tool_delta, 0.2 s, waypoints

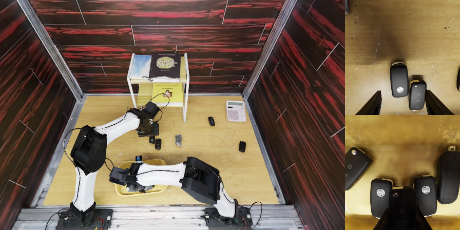R -136 849 256, -3 97 24, 99 0 11, 35. L -111 827 518, 12 96 26, 99 -13 1, 57. Camera 891, 1 79 62, 100 -1 0

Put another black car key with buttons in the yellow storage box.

R501501495500500501512 L502498523502500495501
